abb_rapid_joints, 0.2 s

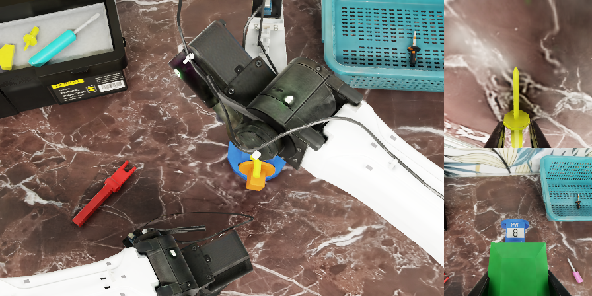R joints 48 105 107 -63 37 44, 365 -50 264, 69 -11 -71, -11 -99 5, 50. L joints -63 96 51 -45 -1 -102, 122 66 19, 0 -1 -100, 63 -78 1, 27. Camera 7 -2 857, 41 1 -91, 0 -100 -1
T_ROB_R: MoveAbsJ [48.1,105.2,107.3,-63.2,37.2,43.6], vmax, fine, tool0;
T_ROB_R: g_MoveTo 49.9;
T_ROB_L: MoveAbsJ [-63.2,95.6,51.3,-44.8,-0.7,-102.4], vmax, fine, tool0;
T_ROB_L: g_MoveTo 26.6;

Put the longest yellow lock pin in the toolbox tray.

T_ROB_R: g_MoveTo 7.5;
T_ROB_L: MoveAbsJ [-63.2,95.7,51.1,-44.7,-1.1,-102.5], vmax, fine, tool0;
T_ROB_L: g_MoveTo 27.7;
